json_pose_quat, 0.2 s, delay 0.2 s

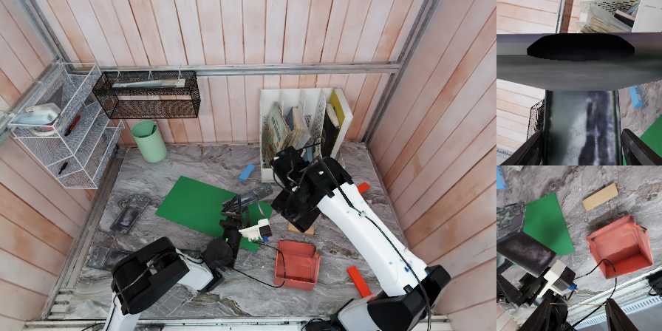R 248 -178 258, 20 9 -98, -69 -69 -21, 51. L 358 -55 161, 93 -33 15, 7 -23 -97, 75. Camera -77 -55 889, 63 -4 -78, -9 -100 -2
{"right": {"position": [0.248, -0.178, 0.258], "rotation": [0.081, -0.916, 0.385, -0.076], "gripper": 0.051}, "left": {"position": [0.358, -0.055, 0.161], "rotation": [0.373, -0.426, 0.494, -0.659], "gripper": 0.075}}

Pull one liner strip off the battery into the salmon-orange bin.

{"right": {"position": [0.202, -0.214, 0.179], "rotation": [0.105, -0.961, 0.207, -0.148], "gripper": 0.041}, "left": {"position": [0.355, -0.059, 0.161], "rotation": [0.028, -0.612, 0.248, -0.750], "gripper": 0.058}}
